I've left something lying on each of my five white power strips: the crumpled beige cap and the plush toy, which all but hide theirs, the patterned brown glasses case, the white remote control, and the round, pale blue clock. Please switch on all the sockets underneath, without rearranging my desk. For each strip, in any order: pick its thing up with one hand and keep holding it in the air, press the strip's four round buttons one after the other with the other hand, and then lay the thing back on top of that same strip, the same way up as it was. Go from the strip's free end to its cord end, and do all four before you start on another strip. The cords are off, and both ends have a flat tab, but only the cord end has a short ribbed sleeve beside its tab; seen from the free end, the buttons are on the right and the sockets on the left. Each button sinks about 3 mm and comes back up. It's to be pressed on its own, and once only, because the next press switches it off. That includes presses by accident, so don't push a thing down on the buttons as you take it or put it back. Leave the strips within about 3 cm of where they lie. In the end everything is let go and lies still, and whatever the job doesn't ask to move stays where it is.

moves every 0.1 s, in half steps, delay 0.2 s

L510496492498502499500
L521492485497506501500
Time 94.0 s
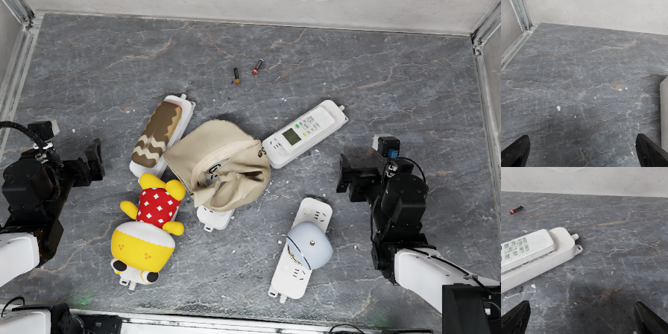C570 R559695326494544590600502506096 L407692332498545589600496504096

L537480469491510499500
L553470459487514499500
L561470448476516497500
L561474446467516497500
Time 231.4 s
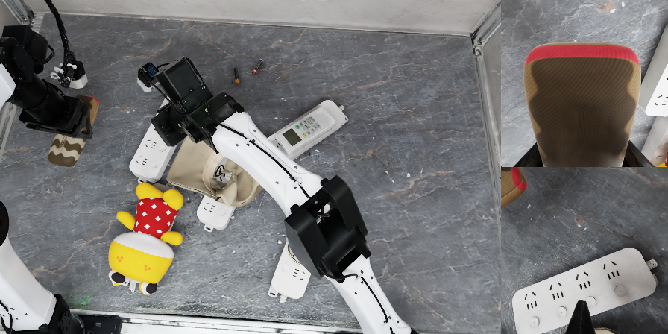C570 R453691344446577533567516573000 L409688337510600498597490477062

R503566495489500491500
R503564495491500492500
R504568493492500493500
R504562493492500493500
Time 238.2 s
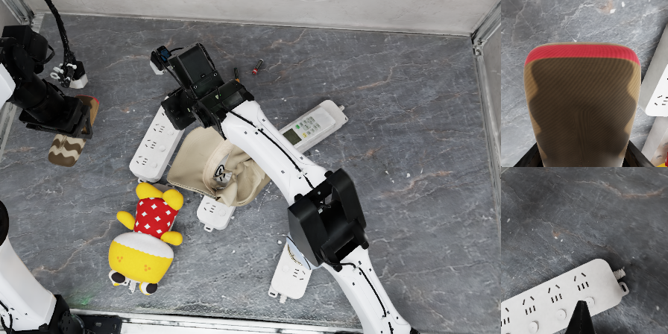C570 R458690354447575539571515569000 L409688337510600498597490477062

R499516502498500499500
R499530502497500498500
R500544500493500496500
R500558500491500495500
R501566498490498494500
R501564498490500494500
R501554498493500496500
R500542500496500495500
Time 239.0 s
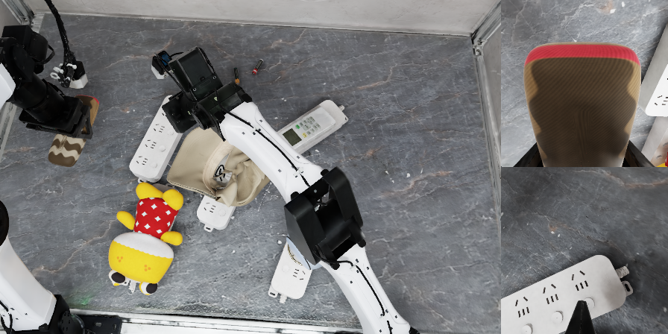C570 R458695354448577536571515569000 L409688337510600498597490477062

R502540501
R503548499
R503548499
R503544499
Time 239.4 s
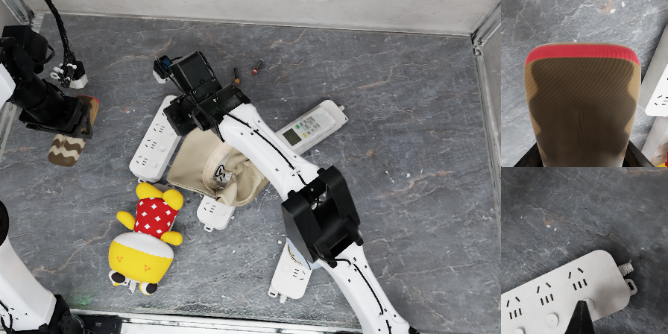C570 R458698353449578535571516569000 L409688337510600498597490477062

R501530503
R500524504
R501526503
R501526503
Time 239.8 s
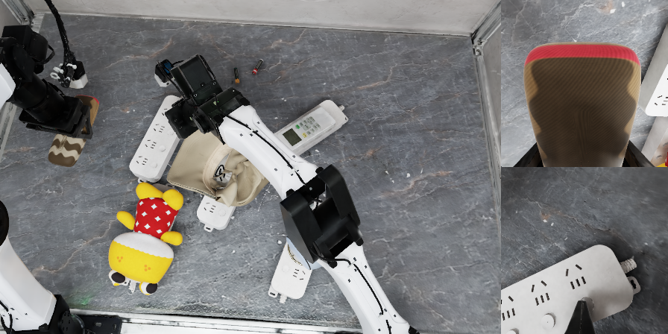C570 R458701353449579534571516569000 L409688337510600498597490477062

R501524503
R501520503
R503520499
R505520496
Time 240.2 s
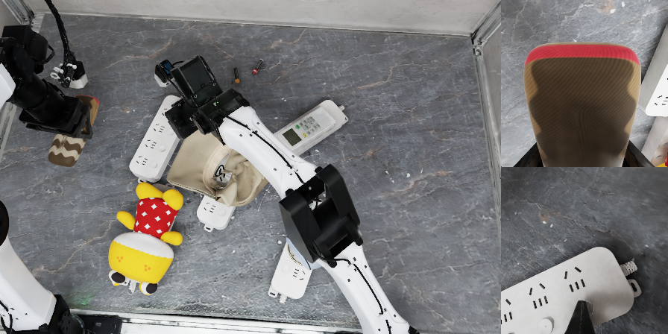C570 R458701353448578535571516569000 L409688337510600498597490477062

R506520494495500497500
R506520494495500497500
R506518494495500497500
R506516494495500497500
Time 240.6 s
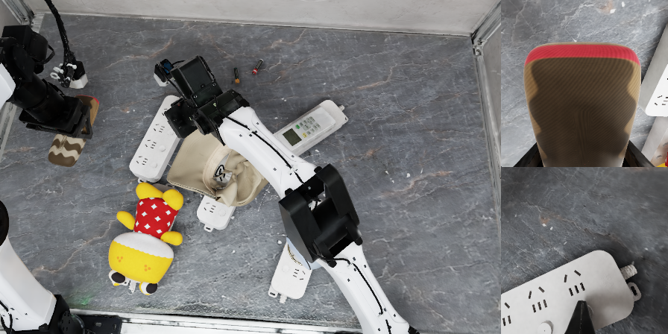C570 R457701354448578536571516569000 L409688337510600498597490477062

R506514494495500497500
R506514494495500497500
R506512494495500497500
R506512494
R506512494
R506512494
R506512494
R506512494
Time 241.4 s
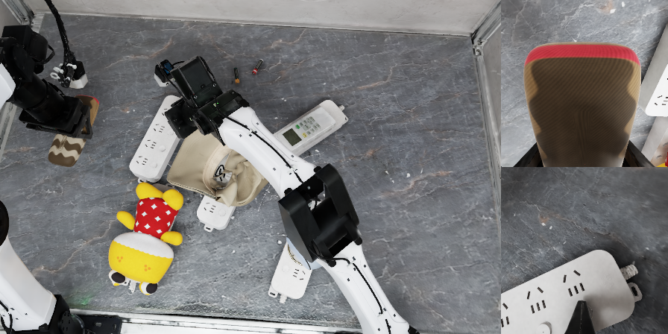C570 R457702354448578535571516569000 L409688337510600498597490477062

R506510494
R506510494
R505510496
R505510496
R505510496
R505510496
R503510495
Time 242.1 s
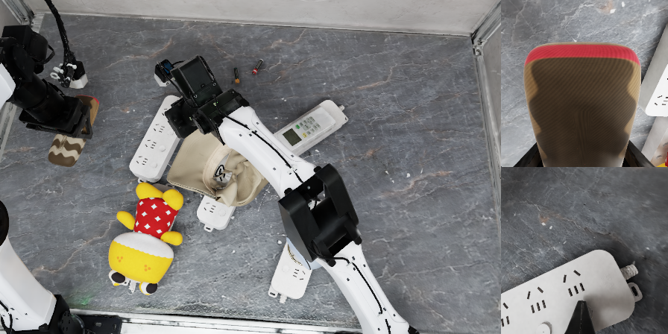C570 R457702354448578535571516569000 L409688337510600498597490477062

R504490498
R504470498
R505430496501500498500 L518500501500504500500
R504390498505500503500 L537500504500508500500
R522358478506502501514 L573496507500514500500
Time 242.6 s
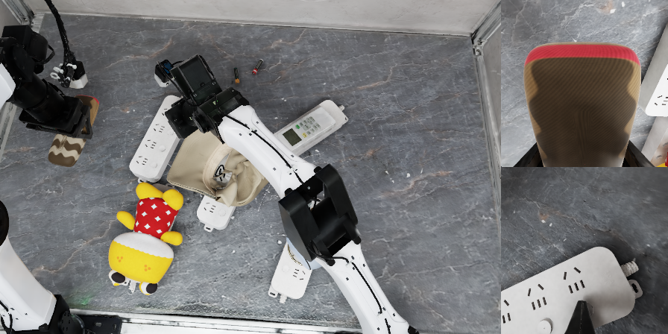C570 R458702353449580533571517568000 L409688337510600498597490477062

R536326468511502502506 L605490512500518500500
R557310448512504500515 L629488515500518500500
R568280438517506503509 L635488516498514499500
R575274433520506505524 L631500511496508500500
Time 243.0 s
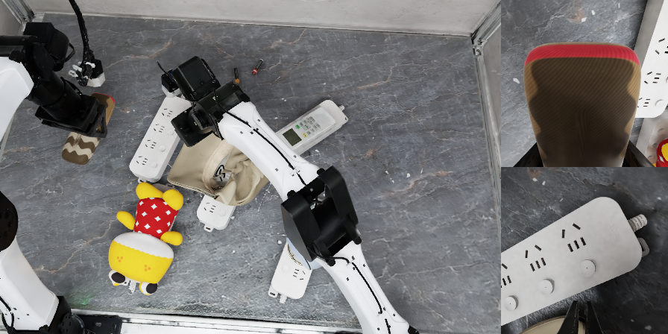C570 R465703344460590520573518565009 L419687338509600498595490469062

R578290433523506504516 L625508510496504500500
R583324428518508501525 L600530504
R588352424514508497517 L576548502
R589368423512508496525 L541558501496494500500
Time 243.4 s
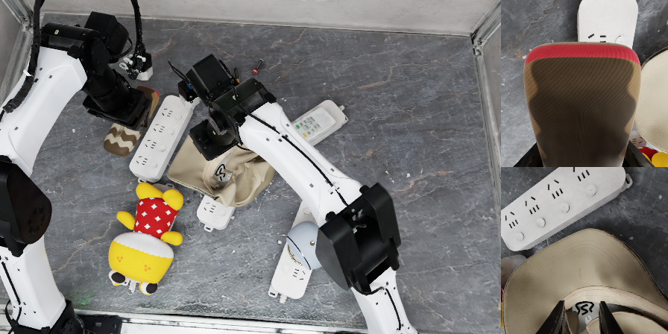C570 R480686328470594514576515563036 L441686341509600498592491461062

R591376419512510496517 L521562508498494499500
R593382416512510496525 L508560507
R595386412513510494517 L508554507
R595398412513512494515 L508546507
